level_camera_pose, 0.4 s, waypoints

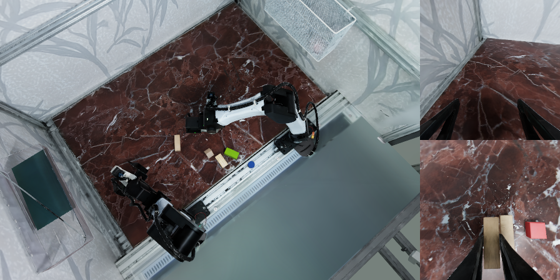R 6 1027 396, 0 83 56, 100 -1 2, 24. L -359 994 132, -74 39 54, 59 0 81, 92. Camera 1064, 0 96 26, 100 0 0
R501757349500583556600499502024 L410748283426539554559500581092

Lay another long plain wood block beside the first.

R502757349500583556600499502056
